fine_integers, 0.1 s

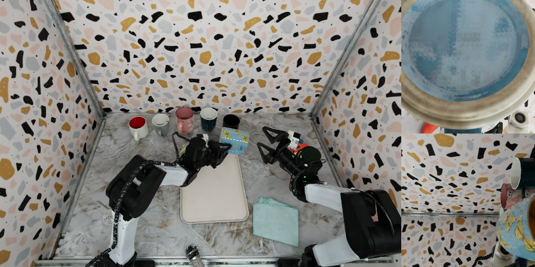R 401 -182 233, 81 59 2, 3 0 -100, 94. L 414 -61 150, 55 -81 -21, 18 -13 97, 18. Camera -120 64 882, 64 -2 -77, -1 -100 1
40113,-18186,23252,-14297,7158,-7520,9402,41426,-6061,15044,16987,5977,3732,1821

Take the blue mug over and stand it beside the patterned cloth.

40001,-18112,21555,-14391,7543,-7407,9460,42120,-6345,18117,16172,5544,4230,0
